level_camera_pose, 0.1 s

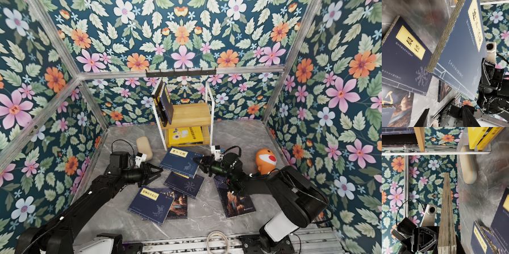R 13 658 422, -88 12 46, 13 99 -1, 8. L -157 661 361, 81 46 36, 43 -89 17, 34. Camera 821, -1 71 70, 100 2 0
R503665355412512546513599499008 L461665340581546536543411517034

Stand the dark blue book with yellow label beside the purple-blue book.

R506659356428507569506600497000 L461656343584523549522403508045
